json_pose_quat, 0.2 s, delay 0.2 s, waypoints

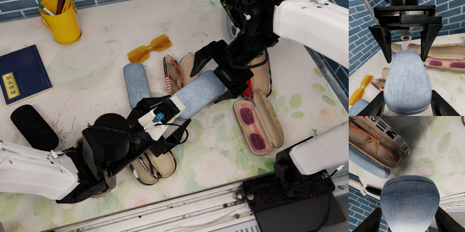R 233 -178 146, 7 50 -86, -83 -45 -33, 72. L 185 -93 144, 52 -84 -19, -83 -44 -34, 60. Camera -143 -11 694, 50 -12 -86, -25 -97 -1
{"right": {"position": [0.233, -0.178, 0.146], "rotation": [0.246, -0.847, 0.462, 0.093], "gripper": 0.072}, "left": {"position": [0.185, -0.093, 0.144], "rotation": [0.208, 0.597, -0.487, 0.603], "gripper": 0.060}}

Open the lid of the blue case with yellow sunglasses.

{"right": {"position": [0.231, -0.178, 0.147], "rotation": [0.244, -0.847, 0.463, 0.094], "gripper": 0.071}, "left": {"position": [0.186, -0.093, 0.143], "rotation": [0.204, 0.598, -0.487, 0.603], "gripper": 0.045}}
